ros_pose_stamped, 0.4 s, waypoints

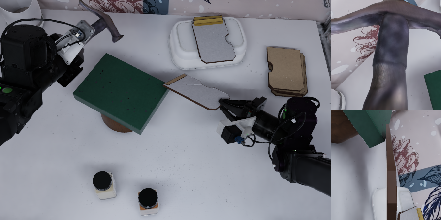R 363 -165 139, 60 77 -21, 49 -14 86, 5. L 446 194 241, 85 -23 -47, -48 -71 -52, 31. Camera -12 4 833, 45 -3 -89, 1 -100 4
right_pose: {position: {x: 0.3634, y: -0.1646, z: 0.1387}, orientation: {x: 0.422, y: 0.655, z: 0.625, w: 0.054}}
right_gripper: {position: 0.0047}
left_pose: {position: {x: 0.4456, y: 0.1937, z: 0.2413}, orientation: {x: -0.773, y: 0.369, z: -0.508, w: 0.092}}
left_gripper: {position: 0.0309}

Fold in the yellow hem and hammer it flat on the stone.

right_pose: {position: {x: 0.3899, y: -0.1909, z: 0.1751}, orientation: {x: 0.428, y: 0.625, z: 0.639, w: 0.131}}
right_gripper: {position: 0.0000}
left_pose: {position: {x: 0.4459, y: 0.1871, z: 0.2579}, orientation: {x: -0.764, y: 0.371, z: -0.519, w: 0.092}}
left_gripper: {position: 0.0005}
